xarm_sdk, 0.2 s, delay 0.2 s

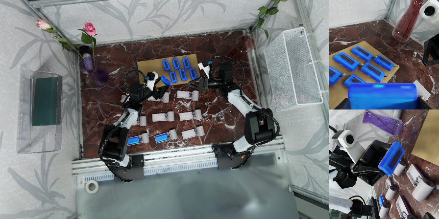R 379 -95 174, 14 97 -20, 33 -24 -91, 73. L 409 46 146, 49 -83 -26, -75 -55 35, 68. Camera 108 72 1103, 16 -2 -99, -11 -99 0
right.set_servo_cartesian([378.6, -95.1, 173.7, -102.3, -20.7, -3.7])
right.set_gripper_position(663)
left.set_servo_cartesian([408.9, 46.2, 145.8, 126.3, -63.9, -3.0])
left.set_gripper_position(613)

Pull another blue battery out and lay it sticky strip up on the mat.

right.set_servo_cartesian([397.3, -75.5, 204.9, -95.5, -7.9, -10.8])
right.set_gripper_position(666)
left.set_servo_cartesian([421.2, 17.8, 194.5, 79.3, -78.4, 33.7])
left.set_gripper_position(493)
